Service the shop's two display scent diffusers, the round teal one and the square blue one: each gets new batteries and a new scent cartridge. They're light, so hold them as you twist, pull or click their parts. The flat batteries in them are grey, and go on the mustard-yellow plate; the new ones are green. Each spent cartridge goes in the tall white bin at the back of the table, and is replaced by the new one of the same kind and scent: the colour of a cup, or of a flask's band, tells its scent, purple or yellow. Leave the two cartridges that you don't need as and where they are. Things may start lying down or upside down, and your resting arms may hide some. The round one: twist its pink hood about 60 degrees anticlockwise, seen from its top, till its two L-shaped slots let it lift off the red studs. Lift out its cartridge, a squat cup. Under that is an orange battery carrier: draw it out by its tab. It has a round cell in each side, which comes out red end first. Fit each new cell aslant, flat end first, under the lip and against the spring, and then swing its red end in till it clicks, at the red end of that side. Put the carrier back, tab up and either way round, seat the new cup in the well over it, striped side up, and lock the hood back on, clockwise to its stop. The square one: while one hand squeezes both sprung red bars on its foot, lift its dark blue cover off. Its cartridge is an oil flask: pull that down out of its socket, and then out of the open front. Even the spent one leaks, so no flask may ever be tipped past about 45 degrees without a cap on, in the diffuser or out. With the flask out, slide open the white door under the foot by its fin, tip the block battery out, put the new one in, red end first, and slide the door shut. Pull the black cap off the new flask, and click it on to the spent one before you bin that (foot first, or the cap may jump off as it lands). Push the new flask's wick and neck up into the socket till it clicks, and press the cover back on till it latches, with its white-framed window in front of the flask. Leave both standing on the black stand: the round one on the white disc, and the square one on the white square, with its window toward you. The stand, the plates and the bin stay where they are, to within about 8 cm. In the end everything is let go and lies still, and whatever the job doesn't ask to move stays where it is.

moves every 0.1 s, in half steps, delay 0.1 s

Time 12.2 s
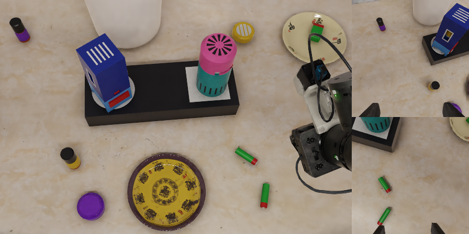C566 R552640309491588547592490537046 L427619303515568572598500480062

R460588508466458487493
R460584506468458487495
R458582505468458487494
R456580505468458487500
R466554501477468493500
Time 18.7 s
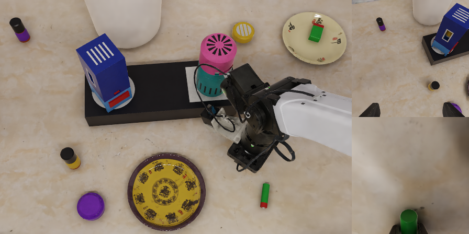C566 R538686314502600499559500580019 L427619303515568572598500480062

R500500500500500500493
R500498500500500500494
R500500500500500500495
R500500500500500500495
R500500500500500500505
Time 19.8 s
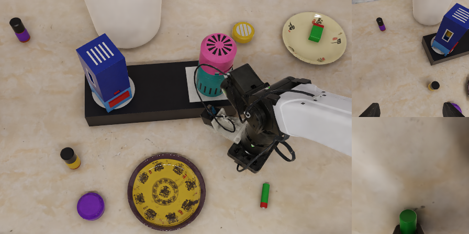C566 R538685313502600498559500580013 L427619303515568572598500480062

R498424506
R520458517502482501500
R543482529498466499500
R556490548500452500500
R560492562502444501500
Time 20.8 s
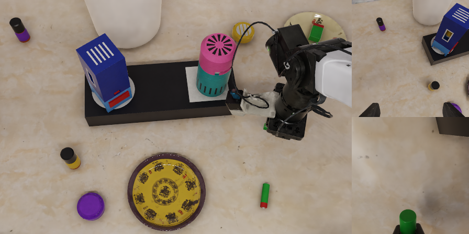C566 R553678327501600499524500597013 L427619303515568572598500480062

R525506532503460499500
R520516523503470499500
R517522525502476501500
R516520522502482501500
R511516518503488499500
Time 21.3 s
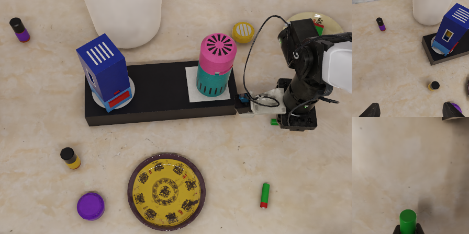C566 R558681331501600499504501600013 L427619303515568572598500480062

R506514515504492499500
R505516510
R506518506
R508522502
R506518502
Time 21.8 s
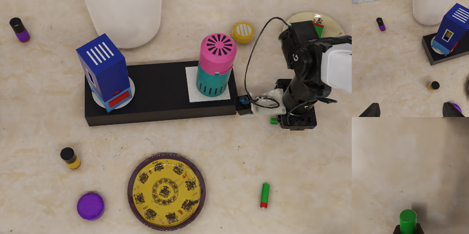C566 R558683333501600501500499600013 L427619303515568572598500480062

R508512502
R506508500
R506506500
R507506498
R507504498
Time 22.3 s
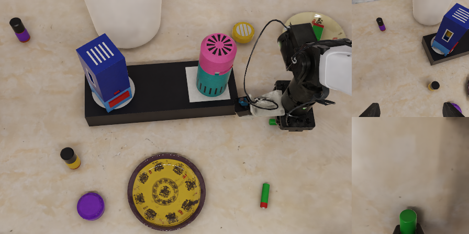C566 R558685333501600502500498600013 L427619303515568572598500480062

R507504498
R507504498
R507502498
R504502499
hold
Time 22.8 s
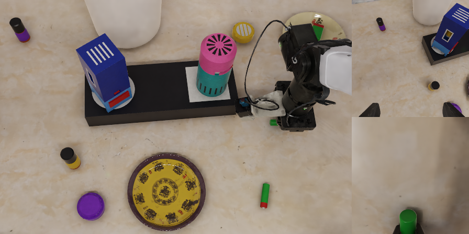C566 R559685333501600501499499600013 L427619303515568572598500480062

hold
hold
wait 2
R500498500500500500522
R500498500500500500522
R500498500499500502514
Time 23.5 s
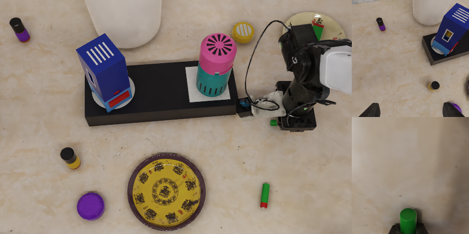C566 R559686333502600501499499600027 L427619303515568572598500480062

hold
hold
hold
R498474499
R498448499
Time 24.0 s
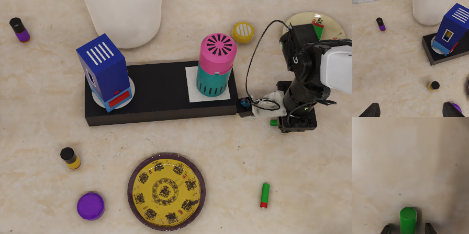C566 R559686333502600501499499600034 L427619303515568572598500480062

R497424501
R496406507
R496422505
R496448499
R498474493
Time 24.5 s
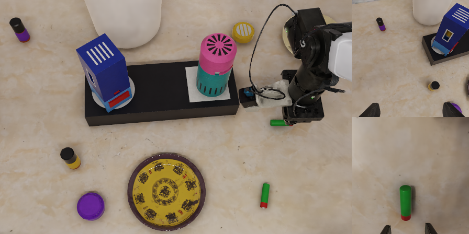C566 R559676334502600501499499600034 L427619303515568572598500480062

R497482495
R497482501
R497482503
R496482505
R496484507
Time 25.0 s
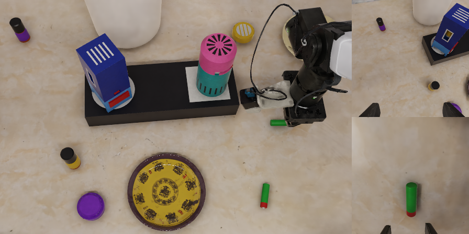C566 R559675332502600499499501600034 L427619303515568572598500480062

R498490506
R498496506
hold
hold
R516500503 L525504513497500501500
R533500502 L553508524
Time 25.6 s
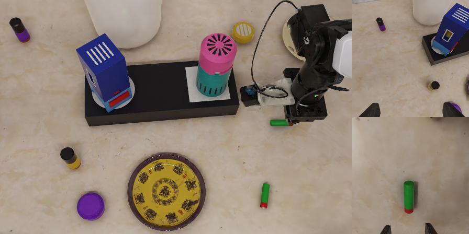C566 R559673333501600501499499600034 L428619303515568572598500480062

R548500501 L573512534
R552500500 L564512542498486499508
R549502497 L553510549500478500508
R548504495 L553510549500476500505
R532506494 L558504548503480499505
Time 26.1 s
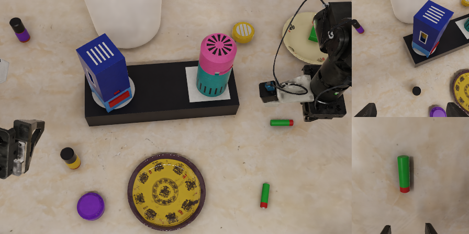C566 R568672334500600502501498600034 L445623308519572566596500472069

R515506492 L560496549505482497505
R501508492 L562492548508484496500
R499508491 L565492547508486496505
R499508491 L567494545506488496505
R498506493 L567498545505488497500
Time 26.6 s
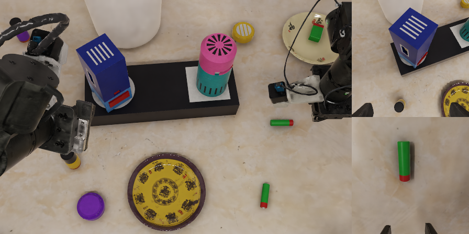C566 R572672334500600501499499600034 L461627316516574565597501475077

R499504497 L568500543503490499505
L570500542503492499505
L570500542503492499500
L570502542503492499505
L571504540502492501505
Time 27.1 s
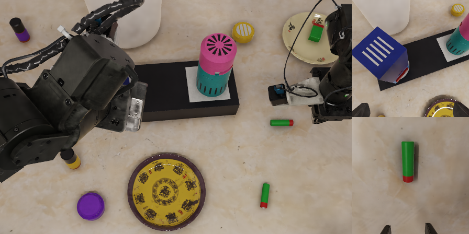C566 R572673333500600501499499600034 L477628324515575565597500477084

L569506540500494500500
L569508540499494502500
L569510540499494502500
L570510538499494504500
L568514535498494506505
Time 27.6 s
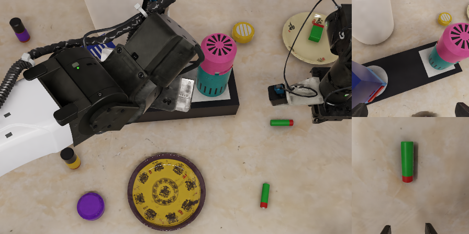C566 R572673333500600501499499600034 L495630333516575564597498478087

L565516534498494508505
L556520529495494509500
L532520519495496509500
L521522513494496511500
L514520509494496511500
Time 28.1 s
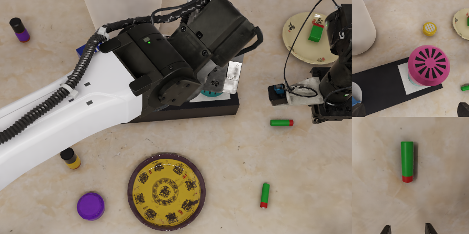C566 R572673333500600501499499600034 L510631340517575564598497478091

L520518511497496509500
L516522508496496511500
L509524505496496511500
L504520506496496511500
L498520506496496511500
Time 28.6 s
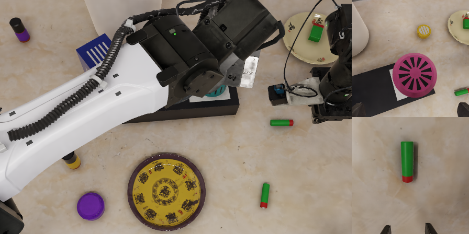C566 R572673333500600501499499600034 L517632342517576563598496479091

L500518506496496511500
L501520504496498511500
L501522504496498511500
L494524500496498513500
L490522499496498511500
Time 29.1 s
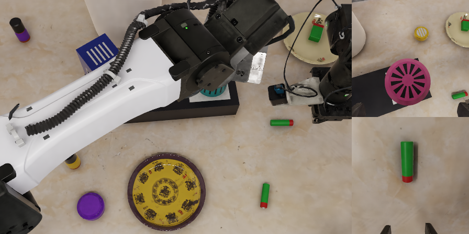C566 R572673333500600501499499600034 L520632344517576563598496479091

L487520496496498511500
L487518496496498511500
L487518496496498511500
L488518498497498509500
L490516499497498509500
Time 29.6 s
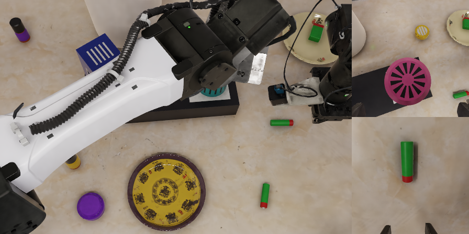C566 R572673333500600501499499600034 L519632344516576562598497479091

L492512499498498508500
L494508500
hold
hold
hold
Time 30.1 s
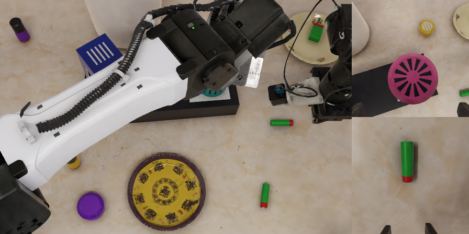C566 R572673333500600501499499600034 L518635344512578561598501480091

hold
L502496501
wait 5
L505516510
L508532520
L508530520
L508538526
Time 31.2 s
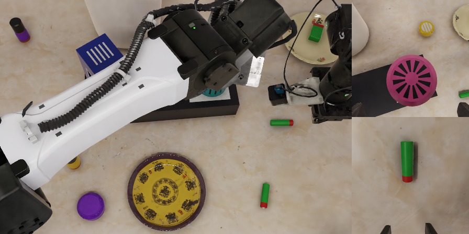C566 R572673333501600501499499600034 L519635344512578562598501480091

L508536526
L505536529
L502532526
L498530525
L499528523
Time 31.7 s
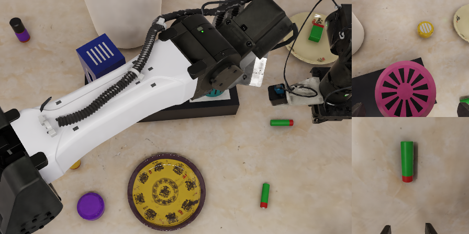C566 R572673333501600501499499600034 L521640347512577562598500480091

L499530523
L499532523
L499532523
L499532521
L501526517
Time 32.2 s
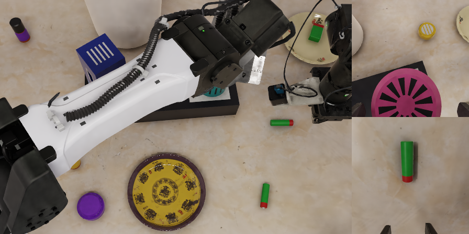C566 R572673333501600501499499600034 L521642350511577562598501481091

L500520513
L499518510
L497516509
L497516509
L498516508
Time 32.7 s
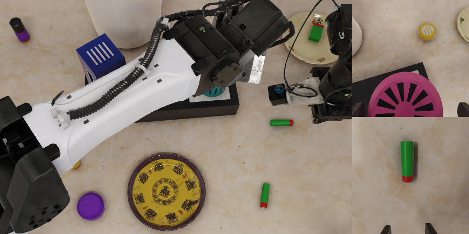C566 R572673333501600501499499600034 L521643351512577563598501481091

L496516507
L497516503
L500510500
L503506499
hold
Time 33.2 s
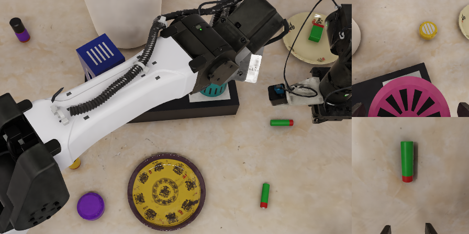C566 R572673333501600501499499600034 L521645352512578561598501479091

hold
hold
L501498498502500501460
L501498498502498501460
L501500498502498501460
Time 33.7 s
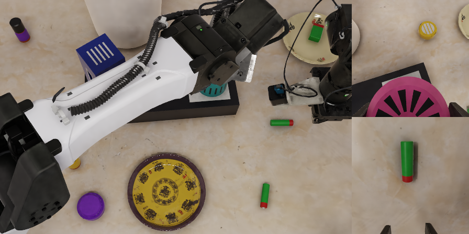C566 R572673333501600501499499600034 L521645352512578561598501479069

L501500498501500498460
L498500499500500500460
L498500499500500500460
hold
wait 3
L499470497
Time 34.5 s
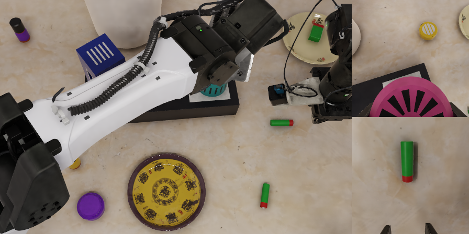C566 R572673333501600501499499600034 L521645352512578562598501479066

L499440497
L486436485502514501490
L477434475507528498490
L466438462509542497490
L460432455509552497490
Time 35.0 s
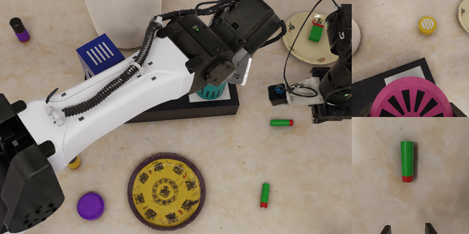C566 R572673333501600501499499600034 L519645349514580559596503473066

L465430459512558496490
L473430466515560492490
R472494491499498515507 L477430467518560491490
R443486481501496530507 L482428467518560489490
R443486481501498530500 L495428477516546489490
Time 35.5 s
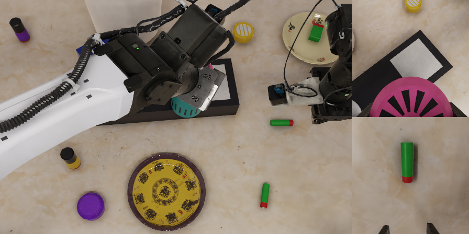C566 R571673333499600501499499600039 L508645338529582550583505444066

R426476476503496537507 L495428477517546487490
R415468476505496544507 L494428475517550487490
R427472480503496537500 L494426479518540485490
R420470480503496541507 L490426473518544485490
R413470478503494547507 L490424472518548485490
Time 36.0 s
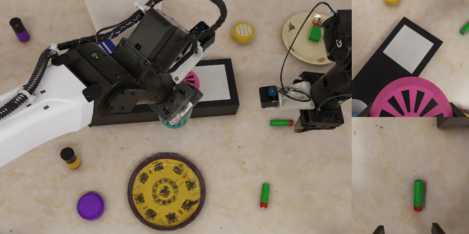C566 R560670329479598501497499600049 L503645332539582541566506425066

R427474480504496539500 L494424479516540482490
R418468479505496544508 L493422477518544483490
R411464483507496549508 L491422470518550483490
R425468486505496542500 L496424473518542483490
R419464484507496544507 L491422470518546483490
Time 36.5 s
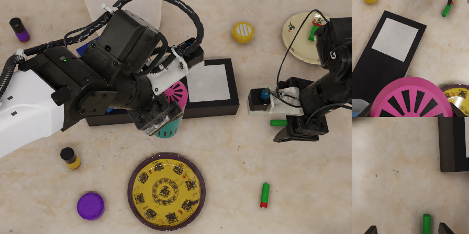C566 R548668325461592500496499600062 L498645327547582532549506413066

R412462486507496549507 L490422465518550483490
R427466486507496542500 L494426473516542482490
R418462486506496546507 L490430467516546484490
R414458486507496551507 L488432460516552482490
R427462486507496542500 L492434466514544484490
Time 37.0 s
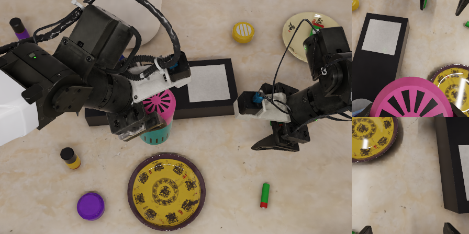C566 R535665320440580499494497600073 L492643321554582520526507404066

R420456486508496547508 L488434460514548484490
R413452488508496551507 L488434454514552482490
R428456489507496544500 L492432461514544482490
R422452487507496549507 L488432458514548482490
R417448490508496553507 L485432451514552482490
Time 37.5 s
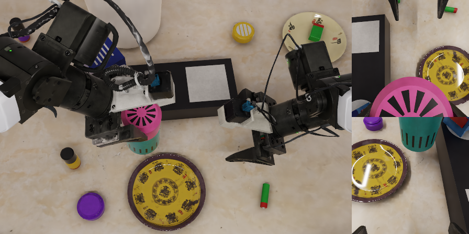C566 R522662316424565498493495600083 L486642316557582508503507400066

R429452491508496545500 L490434459513544481490
R423446491509494549500 L487432456513548481490
R418440494512496554500 L487428451513552479490
R431446492510494545500 L492426460511544478490
R431440492512494546500 L492426460511544478490
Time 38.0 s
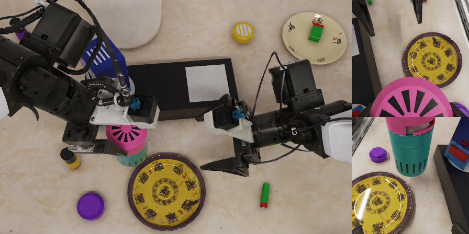C566 R510660311411546497494495600089 L480643309556583494479508403066

R434432502514496547500 L494430460509542480490
R435442493512494546500 L492432460509542480490
R449452494510494535500 L498438468506532481490
R458452501512496533500 L506444475502522480490
R464450501513496530500 L513446481501514479490
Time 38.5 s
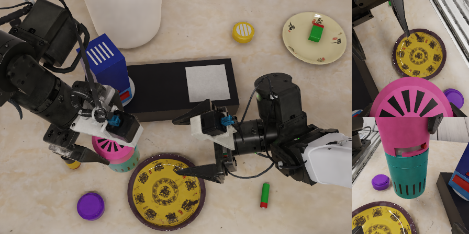C566 R499655309404528497494493600089 L476640304554583486459511409066

R466458495512494527500 L514448488501508479490
R469464492511494525500 L516446490500506481490
R473464491511494523500 L518448491500504481490
R476468490510496522500 L515452492500504481490
R478468491510496520500 L511466491499502485490
